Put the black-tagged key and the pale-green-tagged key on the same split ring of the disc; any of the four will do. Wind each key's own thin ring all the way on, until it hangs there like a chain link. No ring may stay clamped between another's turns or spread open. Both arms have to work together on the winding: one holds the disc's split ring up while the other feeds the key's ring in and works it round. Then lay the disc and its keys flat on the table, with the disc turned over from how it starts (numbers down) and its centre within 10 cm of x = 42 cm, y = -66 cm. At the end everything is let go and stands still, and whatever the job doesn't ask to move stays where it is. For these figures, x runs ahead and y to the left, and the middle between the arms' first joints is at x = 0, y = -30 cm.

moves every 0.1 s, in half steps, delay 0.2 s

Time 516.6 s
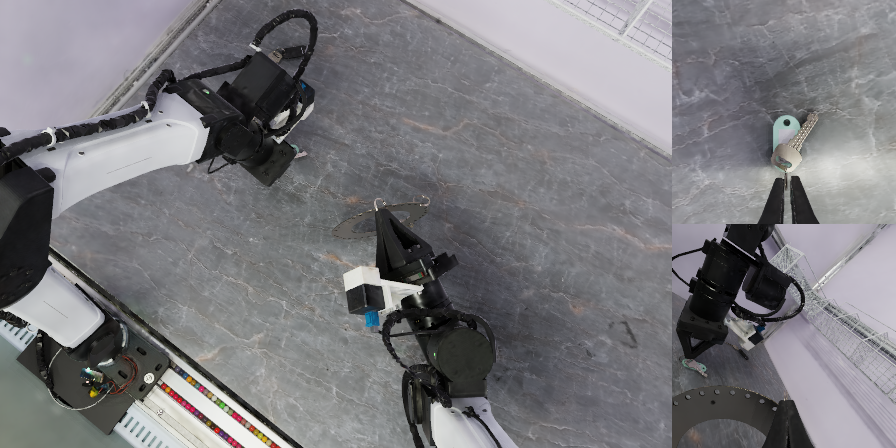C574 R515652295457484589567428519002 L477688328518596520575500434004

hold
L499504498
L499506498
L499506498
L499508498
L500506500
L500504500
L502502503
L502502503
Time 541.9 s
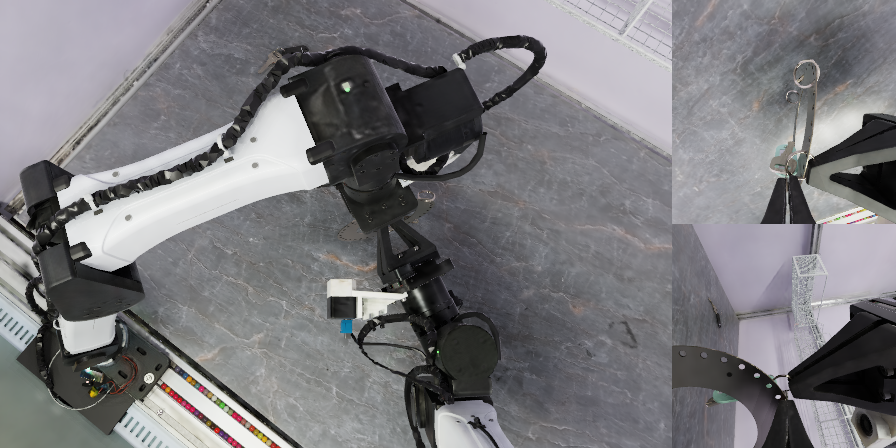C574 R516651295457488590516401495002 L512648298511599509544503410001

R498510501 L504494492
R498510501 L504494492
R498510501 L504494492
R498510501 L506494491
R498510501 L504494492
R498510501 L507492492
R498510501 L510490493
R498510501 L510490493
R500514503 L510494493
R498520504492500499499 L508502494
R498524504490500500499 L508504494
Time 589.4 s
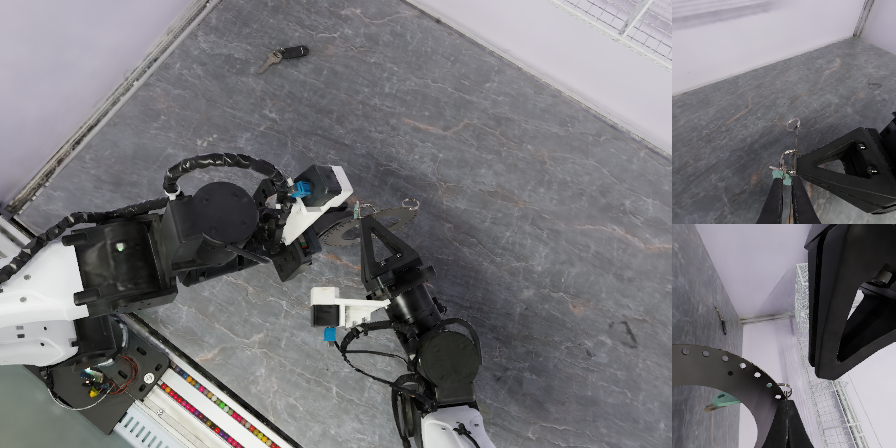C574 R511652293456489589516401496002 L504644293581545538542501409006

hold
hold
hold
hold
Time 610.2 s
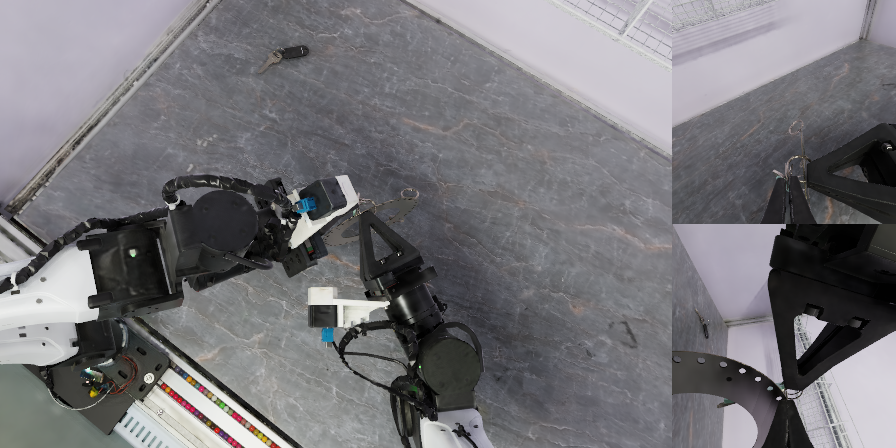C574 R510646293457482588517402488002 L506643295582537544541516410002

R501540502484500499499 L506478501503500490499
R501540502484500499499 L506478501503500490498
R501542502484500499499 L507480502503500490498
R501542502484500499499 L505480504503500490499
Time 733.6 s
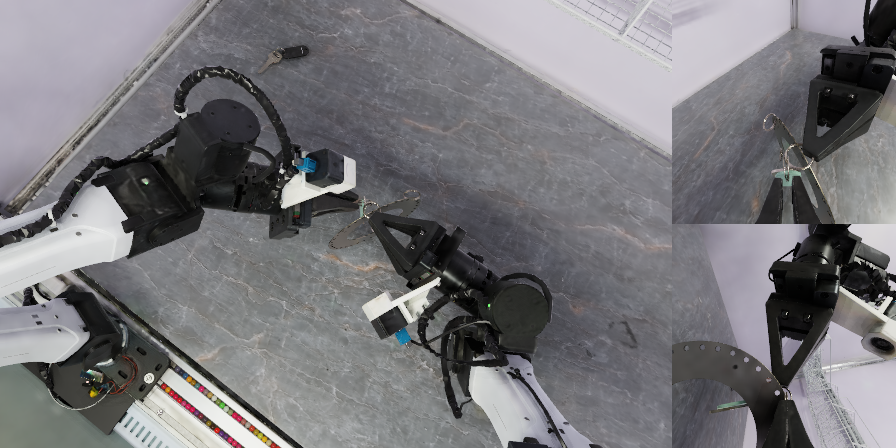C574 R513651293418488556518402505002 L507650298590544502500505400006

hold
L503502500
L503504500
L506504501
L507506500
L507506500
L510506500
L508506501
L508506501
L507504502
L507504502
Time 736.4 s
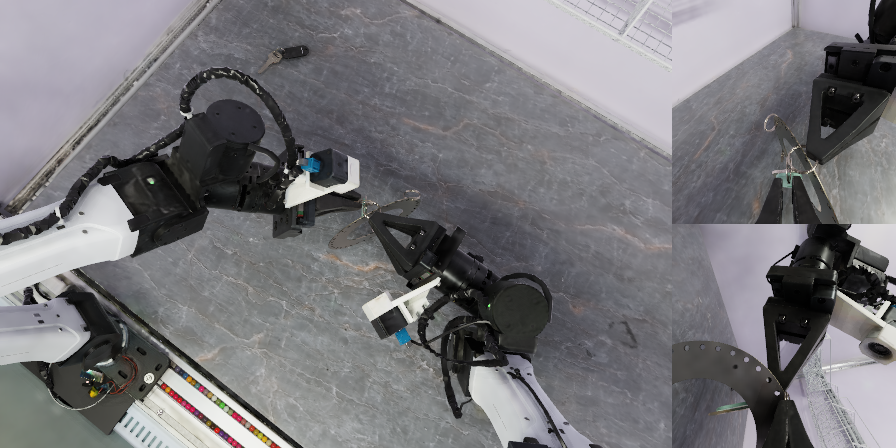C574 R513651293418488556518402505002 L508651298590544503500506400006

hold
hold
hold
L499502498498500501494
L499502498498500501494
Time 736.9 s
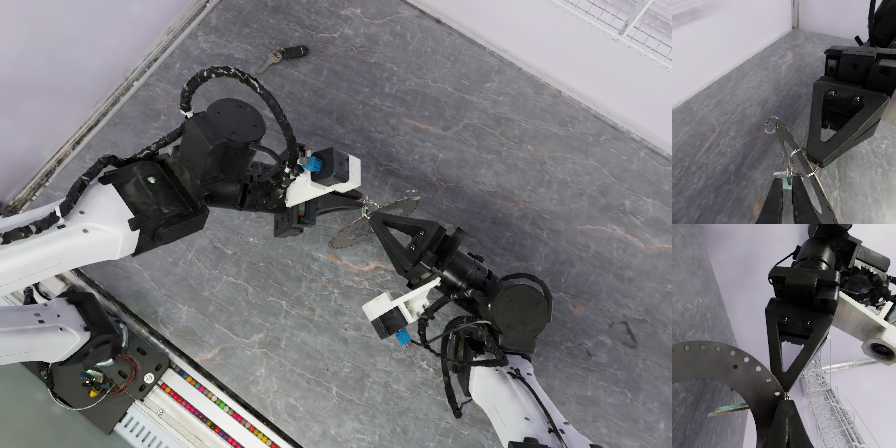C574 R513651293418488556518402505002 L508650298590544503500506400006

hold
hold
hold
hold
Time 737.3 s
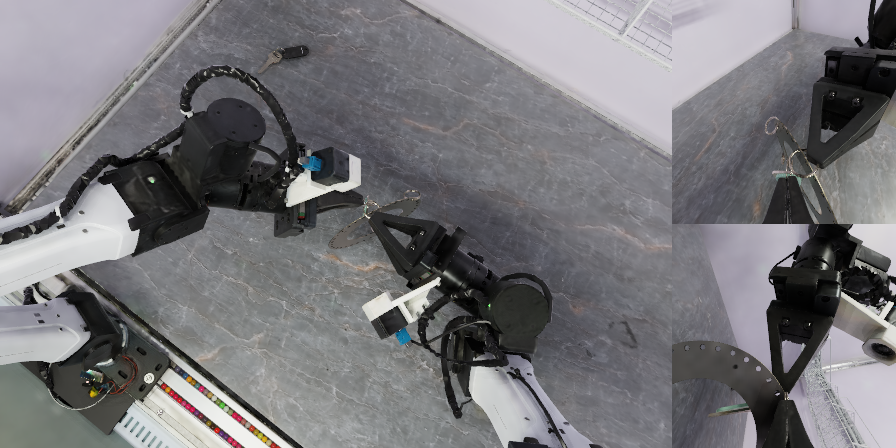C574 R513651293418488556518402505002 L508650298590544503500506400000

hold
hold
hold
hold
L497498500
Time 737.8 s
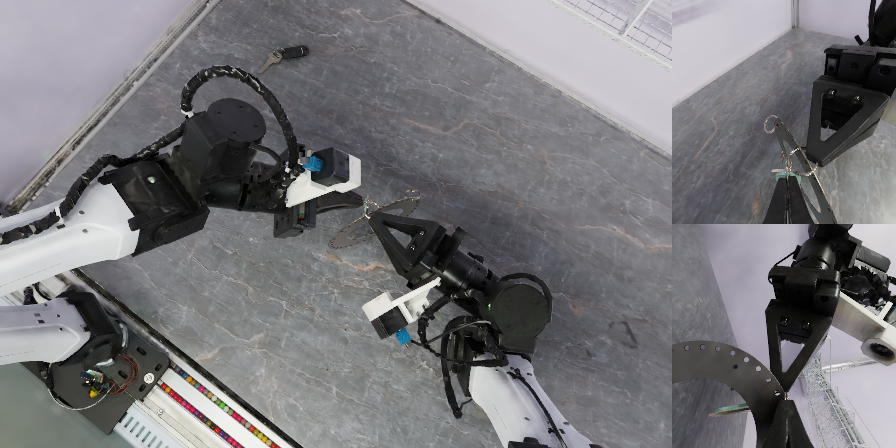C574 R513651293418488556518402505002 L508651298590544502500505400000

L496496501
L493496500
L491494501
L493494500502500489514
L493496498500502480509
L493498498500502470506
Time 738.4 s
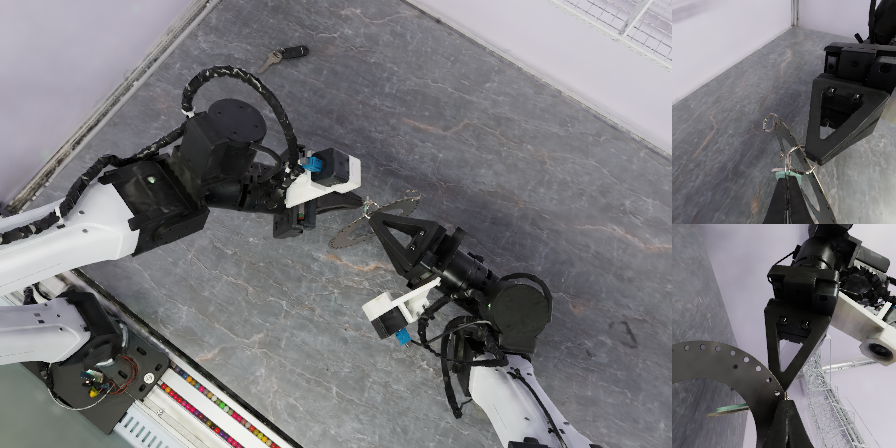C574 R513651293418488556518402505002 L508651298589545502500505400001

L494496499501504464500
L498486501504504458500
L503480500505504456500
L503482500505504456500
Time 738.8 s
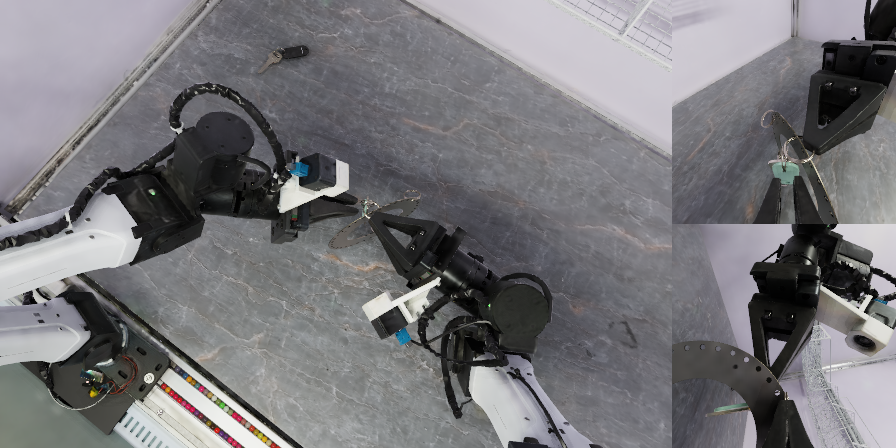C574 R513651293418488556518402505002 L507653298593536502501503400008

L502478499505504456500
L498474501507504465500
L496472501508504474500
L494470499509502481500
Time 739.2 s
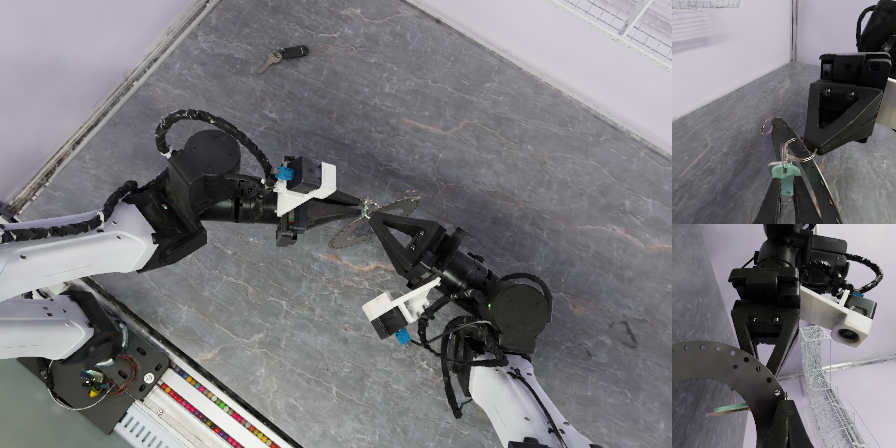C574 R513651293418488556518402505001 L508655298598521501500502400008

L492484499505502489500
L492498499501500494500
L492504499
L492506499
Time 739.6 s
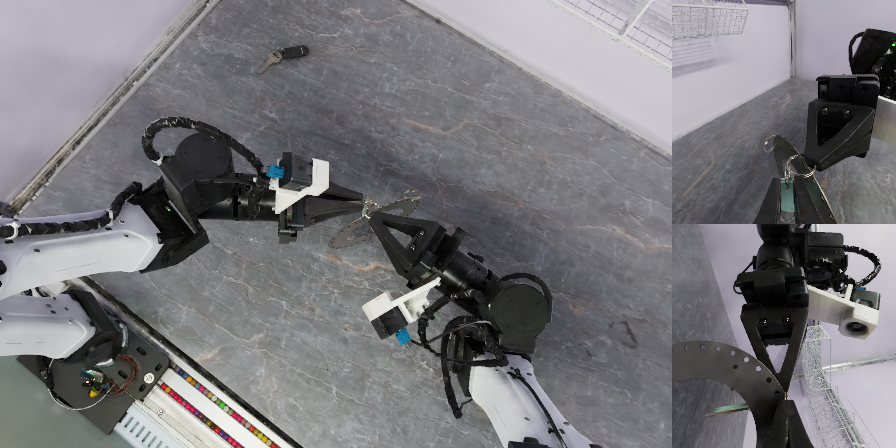C574 R513651293418488556518402505001 L509650298599512500500505400008

L494504499
hold
hold
hold
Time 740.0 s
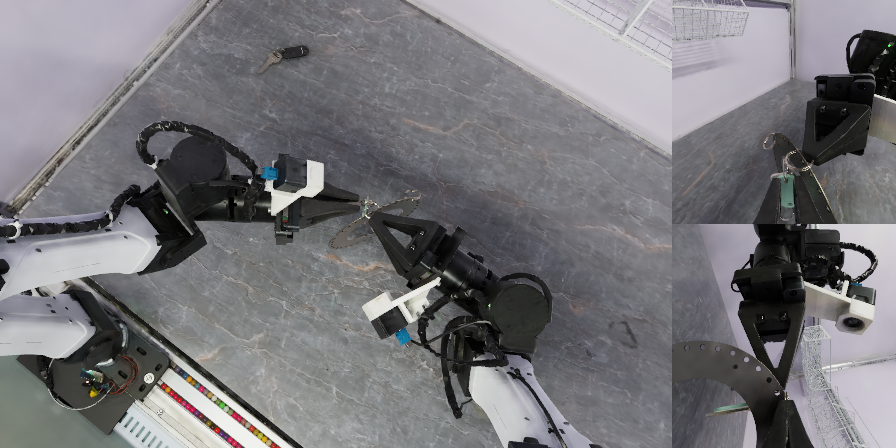C574 R513651293418488556518402505001 L508651298599511500500504400008

L501504502
L501506502
L502506503
L502506503
L502504503
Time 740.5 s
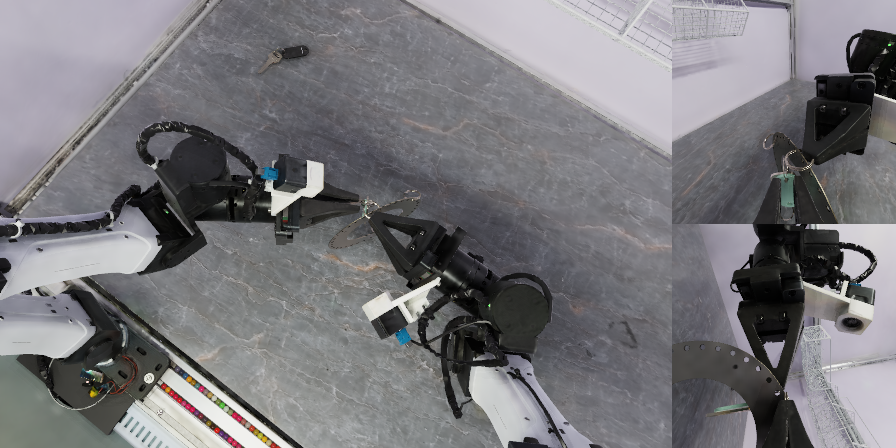C574 R513651293418488556518402505001 L508651298599511500500504400008

L502504503
hold
hold
hold
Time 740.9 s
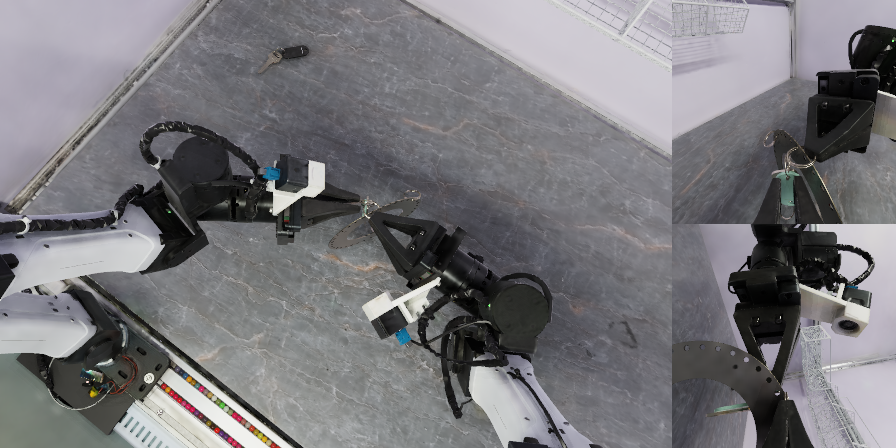C574 R513651293418488556518402505001 L508652298599512500500504400008

hold
L503500500
L504500499
L506498501
L507496500
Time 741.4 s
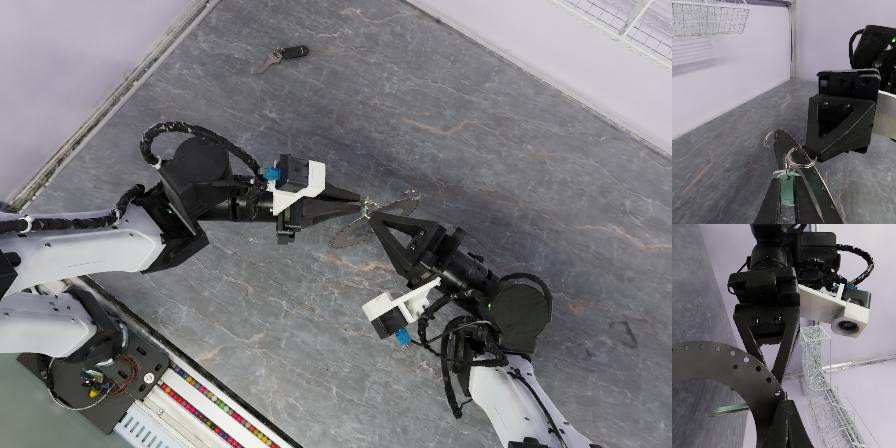C574 R513651293418488556518402505001 L508652298599511500500504400008

L509496499
L510494500
L508494501
L507492502
L507490502
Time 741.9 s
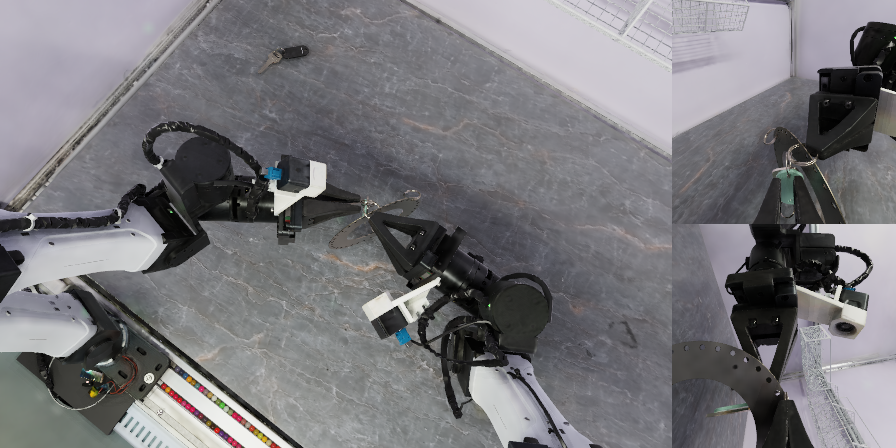C574 R513651293418488556518402505001 L508653298599512500500504400008

L507490502
L507490502
L507490502
L507490502
L506494501
hold
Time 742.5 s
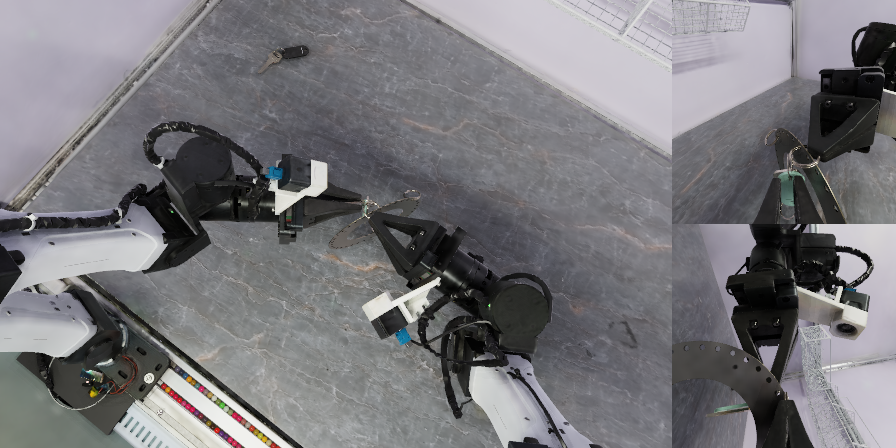C574 R513651293418488556518402505002 L509653299599512501500504400008

hold
hold
hold
L500502497
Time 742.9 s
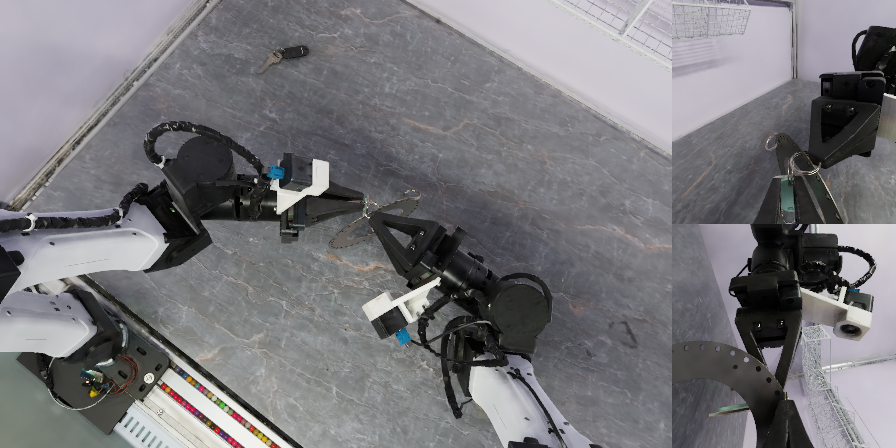C574 R513651293418488556518402505002 L509652299599511501501505400008

hold
hold
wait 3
L500502497500502500492
L500502497500500500492
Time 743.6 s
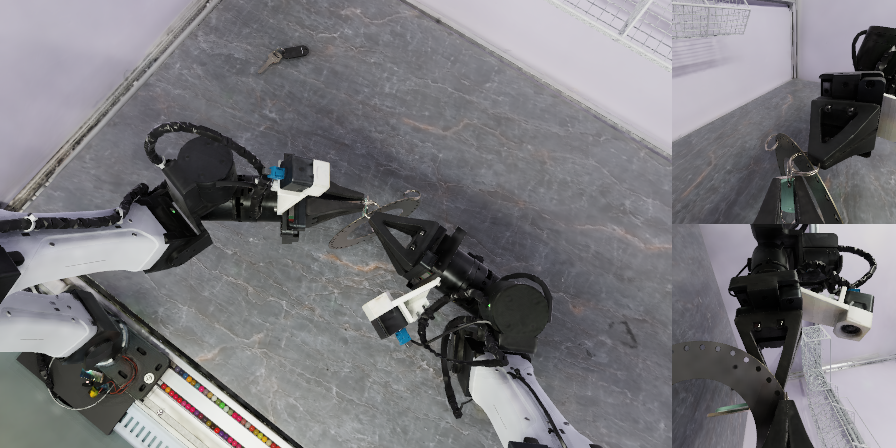C574 R513651293418488556518402505002 L509652299599511501501505400008

hold
hold
hold
hold
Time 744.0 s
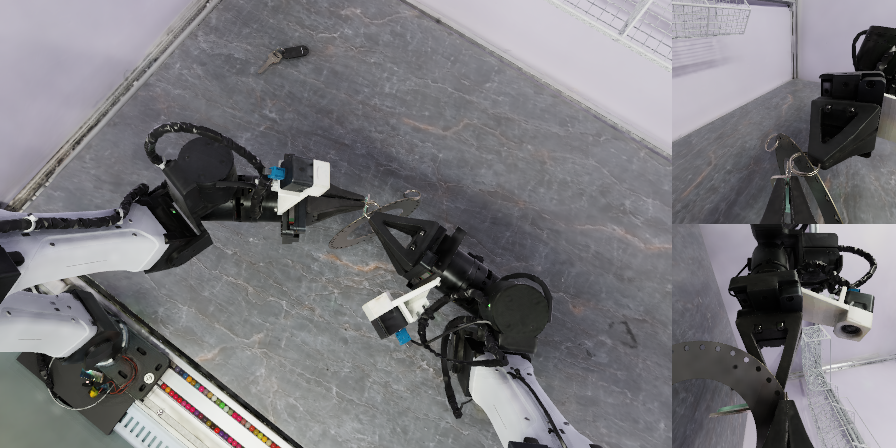C574 R513651293418488556518402505002 L509652299599511501501505400002

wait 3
R500492500 L499492498
R500484500 L499484498
R500464500 L498464497
R500442500 L498442497
R500418500 L498418497
R498408501 L497408500
R498404504 L497404502
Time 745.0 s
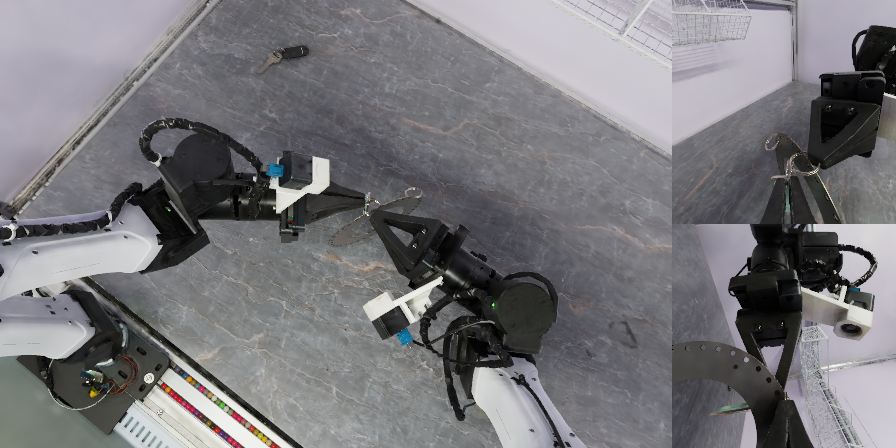C574 R513646293418488556518402505002 L509647298599511501501505400002

R499404506 L495406504496500505498
R499408506494498499499 L494410502495500506498
R499412506493498500499 L492414503495498506498
R499424506493498500499 L491426501495498506498
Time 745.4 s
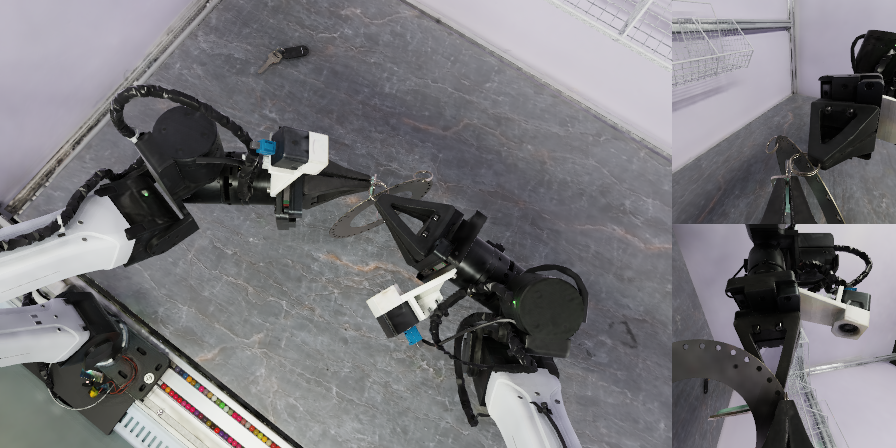C574 R513630293418487556518402502002 L510631298600508500500507400002

R500432503492498499499 L490436500493498508498
R498450501492498499499 L490452500493498508498
R498462501494498499499 L490464500495500506498
R497476500 L489478498496500505498
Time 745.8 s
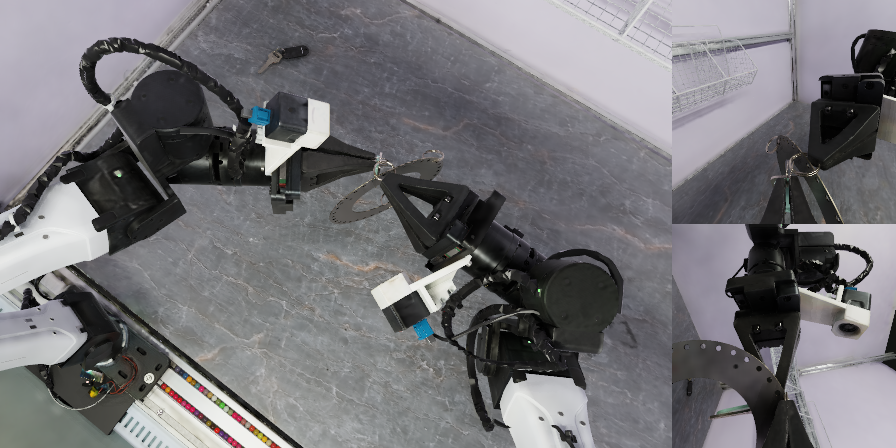C574 R514617293419487557518402504002 L510618299600509501500507400002

R497486500 L490486500
R497486500 L492488499
R497484500 L492484499
R497482500 L492482499
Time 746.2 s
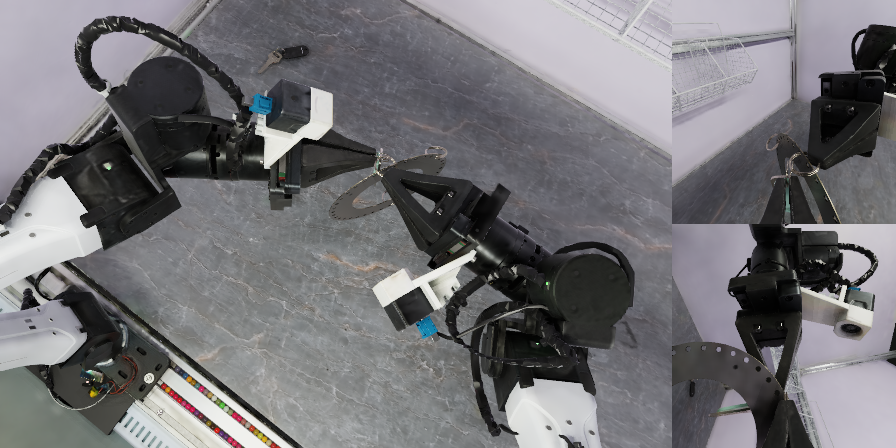C574 R514616293419489557518402507002 L510617299599512500500504400002

R497482500 L492482499
R497482500 L490482497
R497486500 L492488496
R500492500 L495494496
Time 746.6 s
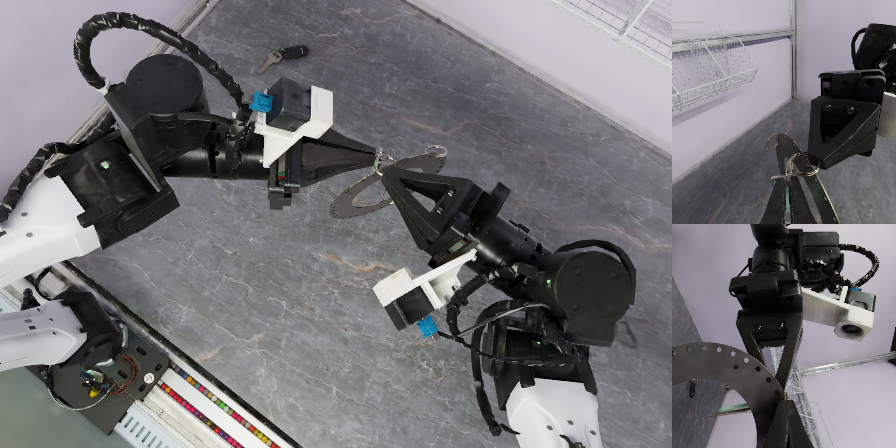C574 R514615293418489556518402507002 L510616298599512501500504400002

hold
R502500503
hold
hold
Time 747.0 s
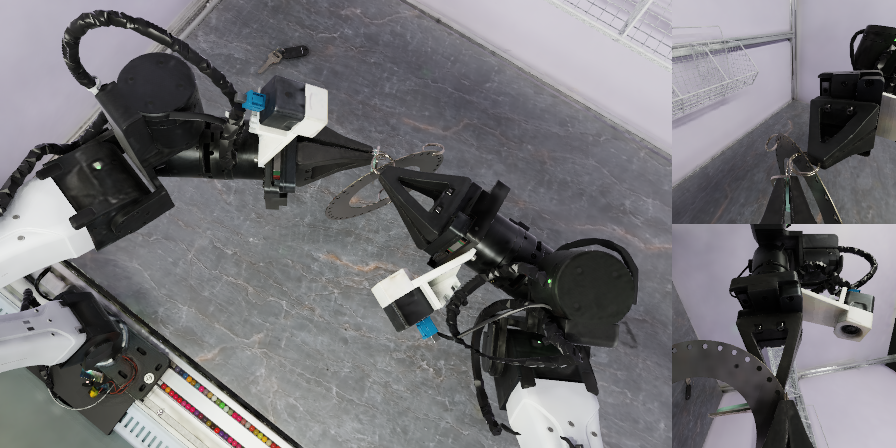C574 R513613293417489555517402506002 L509615298599511501500505400002

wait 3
R501490502 L502490499
R501480502 L500480497
R501458502 L500458497
R503442500 L500442497
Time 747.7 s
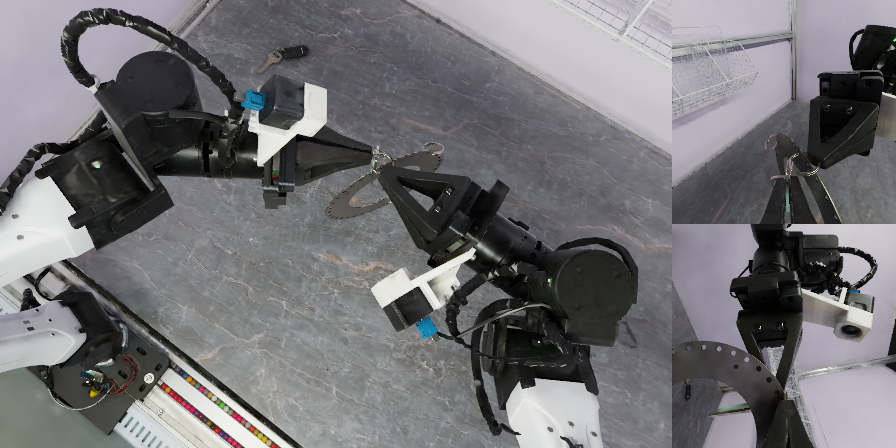C574 R513613293417489555517402506002 L509614298599511501500505400002

R502426499 L499426498
R502418499 L498420497
R500420500493500500499 L499422498
R502426503488500501499 L501428502495498506498
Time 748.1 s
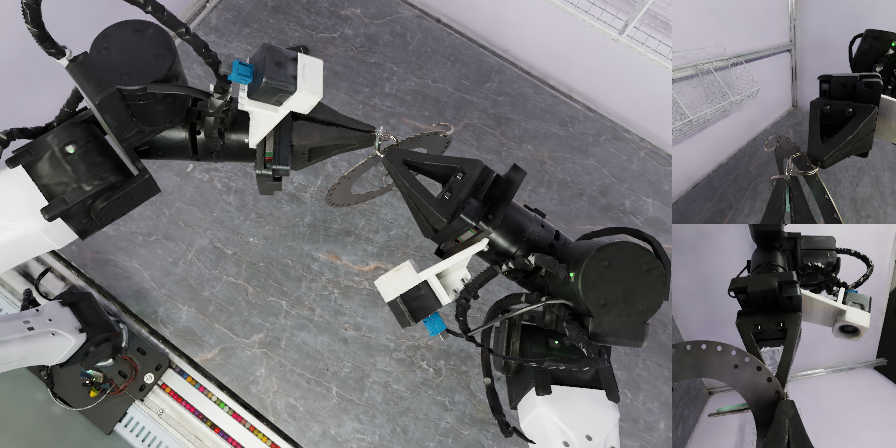C574 R513601293417487555517401502002 L509602298600509500500507400002

R502440506487500502499 L504444505491498509498
R502452506484500502499 L505456506490498510498
R503472508486500501499 L506478508491498511498
R503488510486502501499 L507492510491496511498
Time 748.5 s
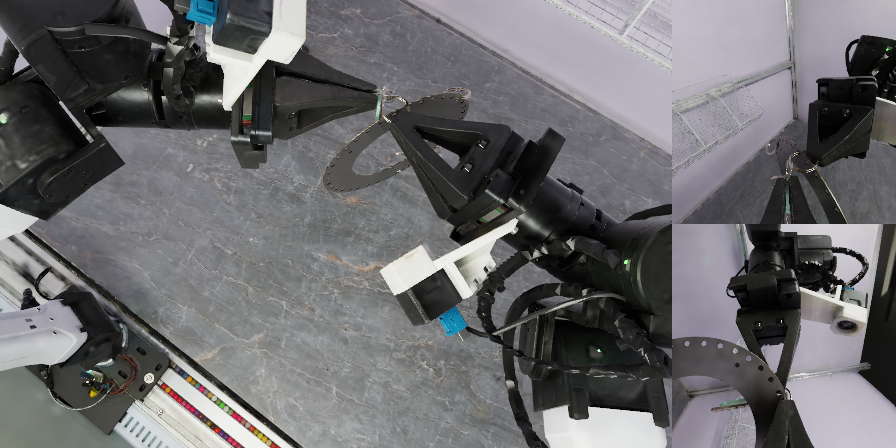C574 R512584292417486554517401499002 L508584297600506500499509400002

R505508514487502502499 L509514513491494511498
R506520515488502501499 L511526515491494511498
R506522515491502501499 L512528516491494509498
R506520515493502500499 L512524516493494508498
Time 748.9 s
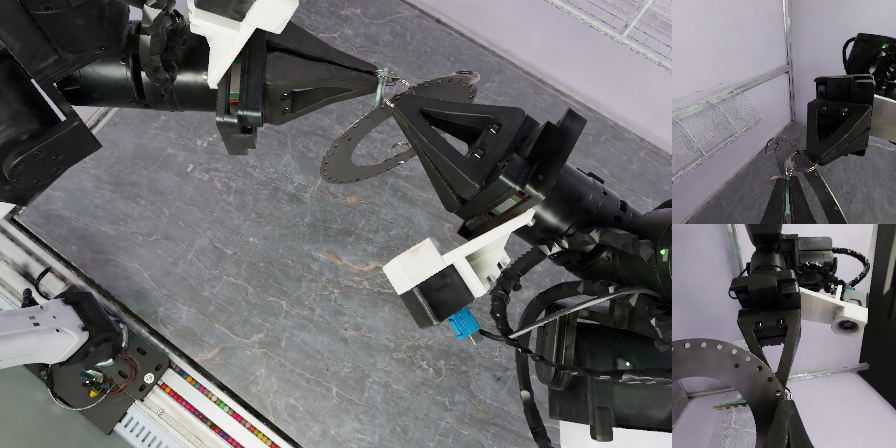C574 R512578291417487555517401502002 L507579296600507499498508400002

R506516515 L511522515495494506498
R505516514 L511520515495494506498
R505514514 L509518513496494505498
R504512512 L508514511496496505498
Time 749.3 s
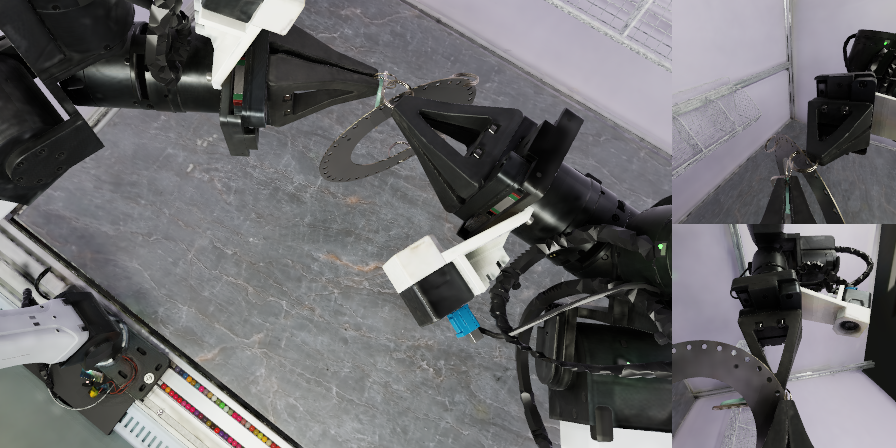C574 R512579292417489555517402505002 L508580297600509499498507400002

R503508508 L503508508
R502504503 L501504504
hold
hold
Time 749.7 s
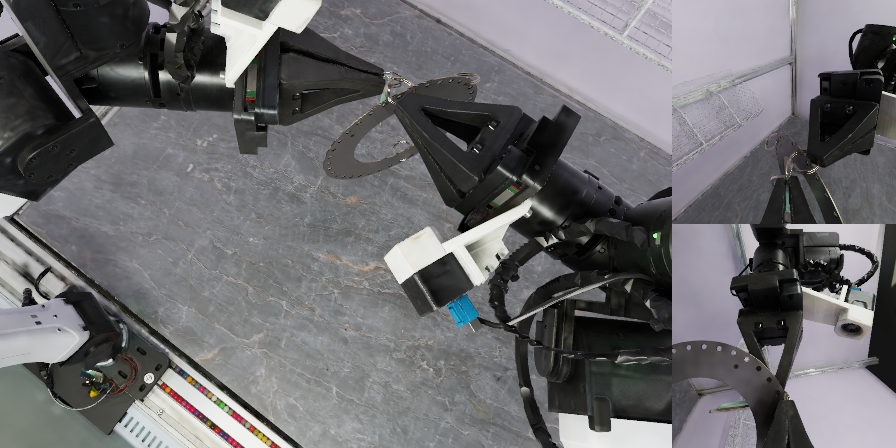C574 R513581293418489556517402507002 L509582298599512500500505400002

hold
hold
hold
hold
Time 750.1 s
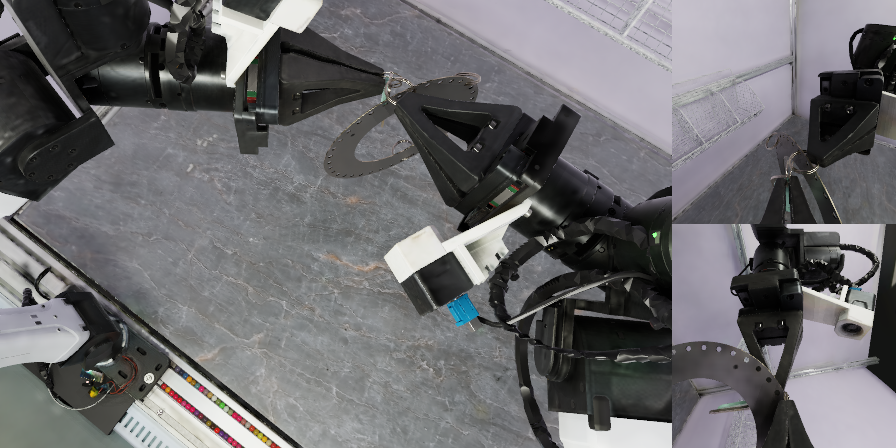C574 R513581293418489556517402507001 L509582298599512501500504400002

hold
hold
hold
hold
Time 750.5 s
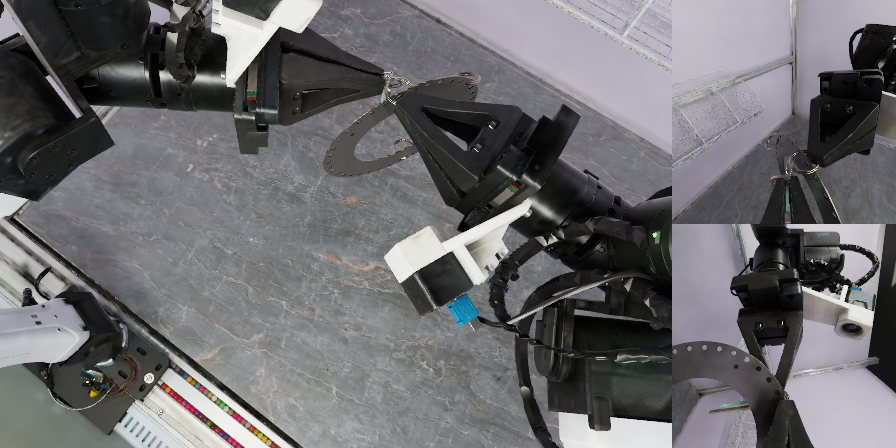C574 R513581293418489556517402507001 L509582298599512501500504400002

hold
L499490496500500497498
L498482494
L498474494502498496498
L497468492
R498504501 L498466494504498495498
R498506501 L499464491502498493498
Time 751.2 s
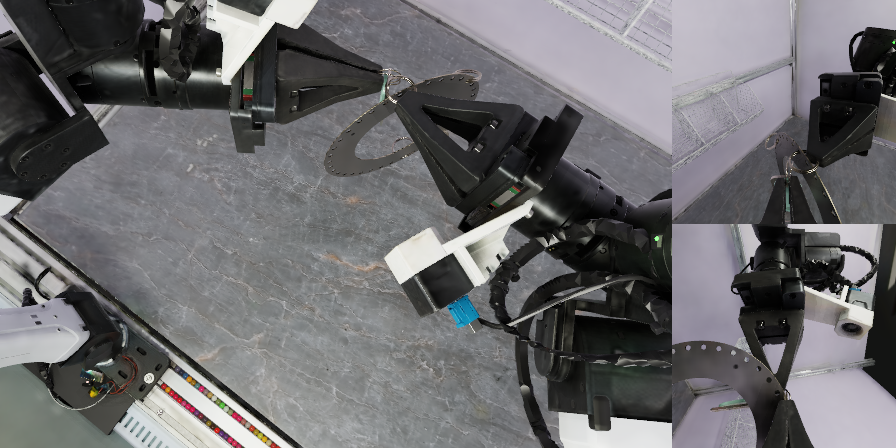C574 R513580293418488556517402504001 L508581298599512501501504400002

R500508503 L500466493504500485498
R500510503494500502499 L500468493504500475498
R500512503494500502499 L500466493505502466498
R500512503494500502499 L497464492509502461498
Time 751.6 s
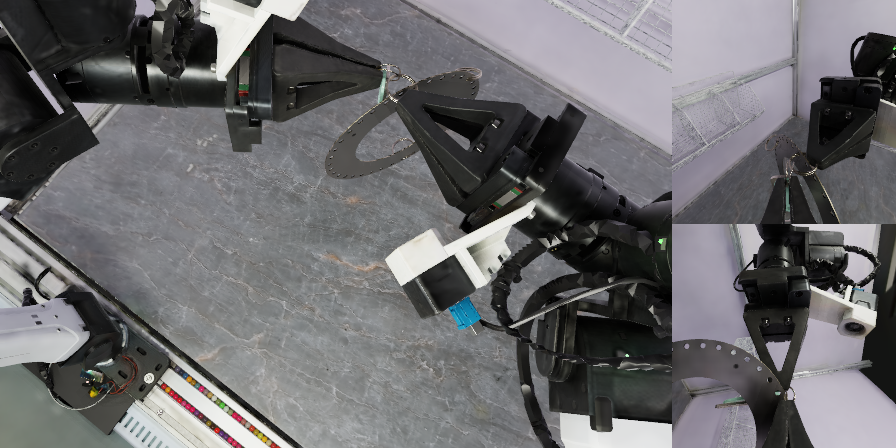C574 R513579293418488556517401503001 L508579298599511502502503400002

R497510502 L494456492509502459498
R498510501 L493452490510502456498
R498508501 L490448490511500455498
R498508501 L489446488511500455498
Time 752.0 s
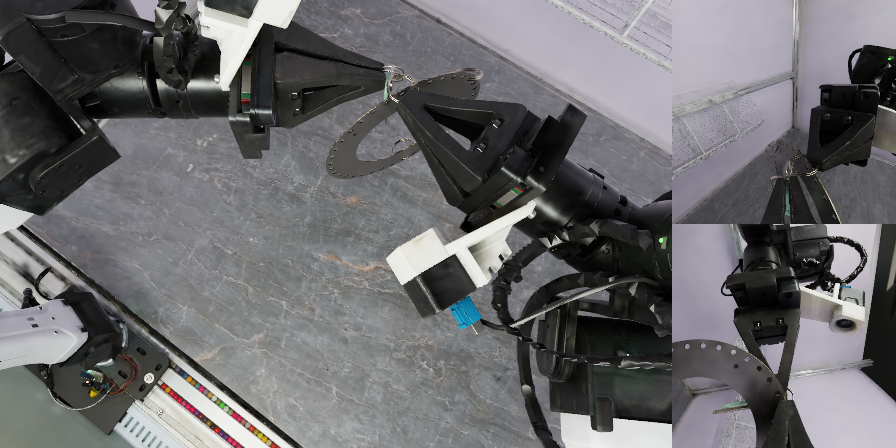C574 R513580293418488556517401504001 L509580298600502502502501400002

R498508501 L486444488512500452498
R498506501 L485442486512500452498
R497504500 L484442485512500459498
L481438484514498465498
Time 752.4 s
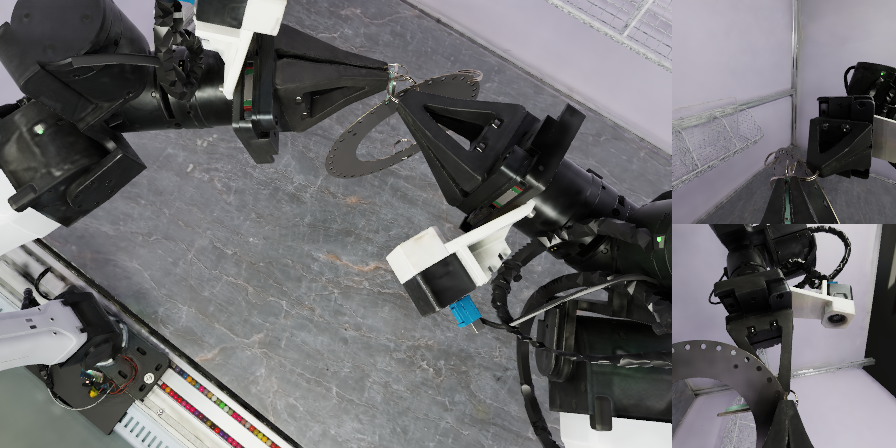C574 R513580293418488556517402505001 L510580298599487501501500400002

L481440484514498472499
R500506500 L481442484516498474499
R500506500 L481444484515498477499
R500508500 L482444486515498477499
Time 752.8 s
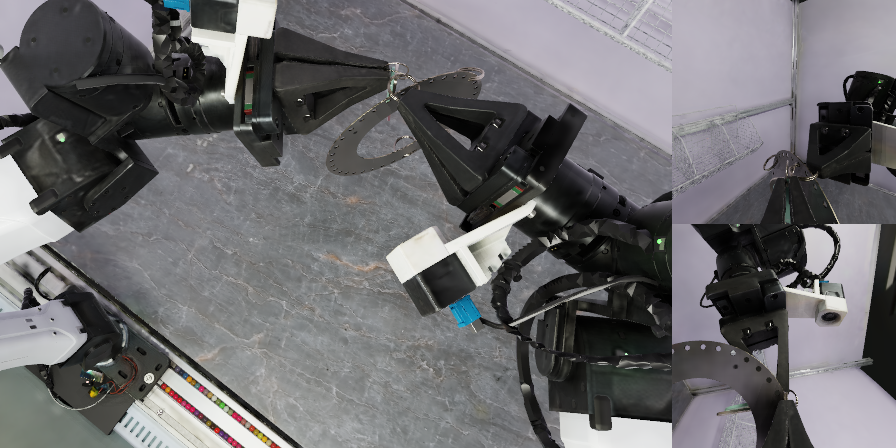C574 R513580293418488556517402503001 L510580298598482501501499400002

R498508501 L482446486515498477499
R500510503 L483450487515498479499
R498512504 L482452489515498479499
R499512506 L483454490514498482499
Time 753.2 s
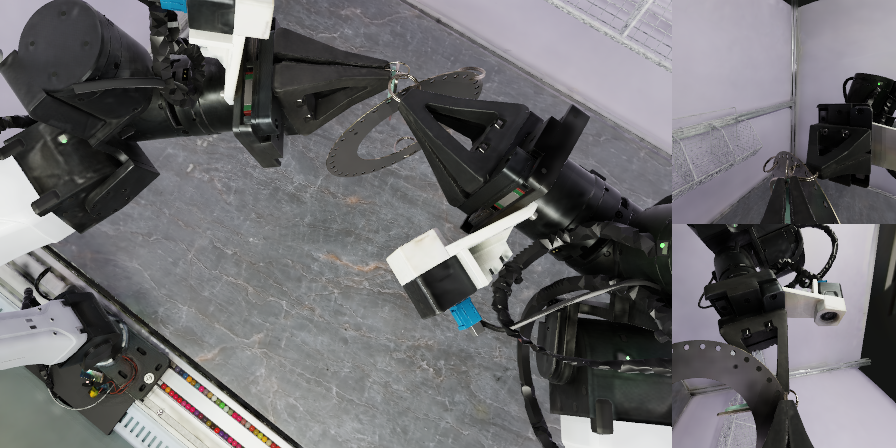C574 R513579293418487556517402503002 L510579298598480501501500400002

R499514506494498499499 L483456490513498483499
R501514504494498499499 L484460492511498485499
R499516506493498500499 L484462492511498485499
R499516506493498500499 L484462492511498487499
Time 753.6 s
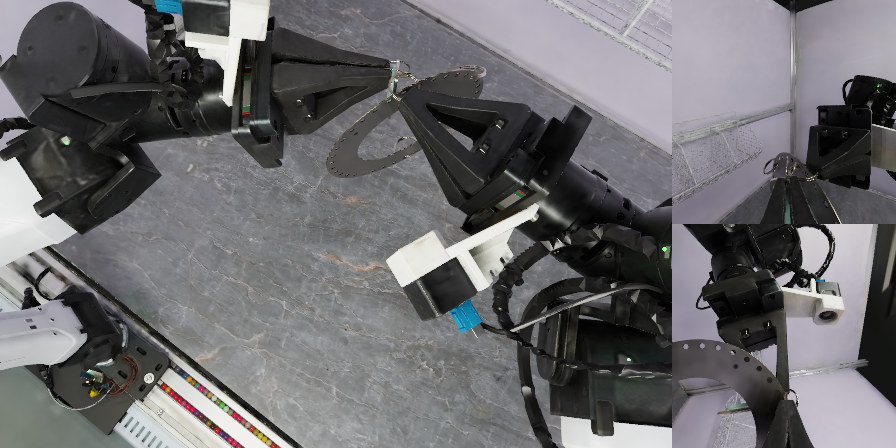C574 R513578292418486556517401501002 L510578297597478501501501400002

R499516506493498500499 L485464493509498489499
R499516506493498500499 L486466495509498489499
R499518506493498500499 L486468495507498490499
R499520508490498500499 L488470494507498490499
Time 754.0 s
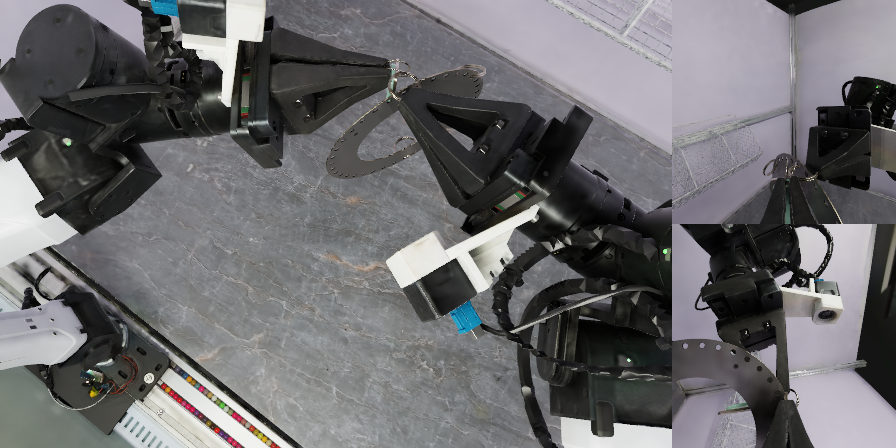C574 R513578292418486556517401500002 L509577297597476501501502400002

R499522508490498500499 L489474495507498492499
R500524510488498501499 L490476497505498494499
R501528512487498499499 L493480498504498495499
R501530512486498501499 L495482496504498495499
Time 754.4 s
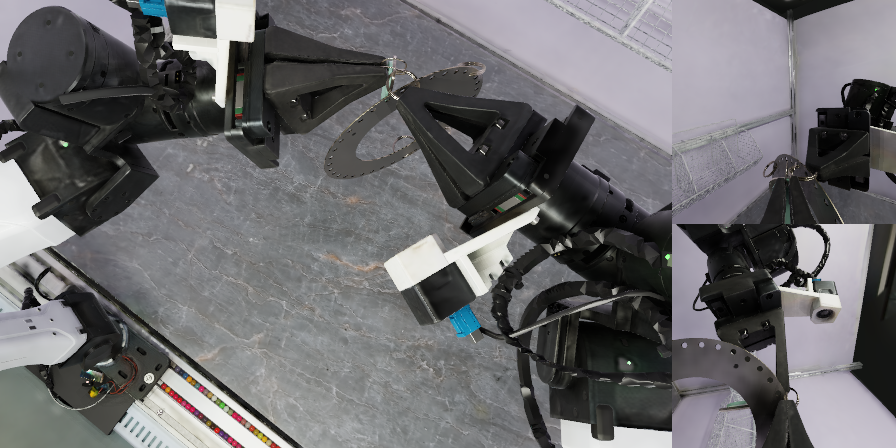C574 R513576292418485555517401498002 L509576296597474500501504400002

R502530513486498501499 L496484498504498495499
R504532512486498501499 L496484501
R504532512486498501499 L497486502
R504532512486498501499 L496486501
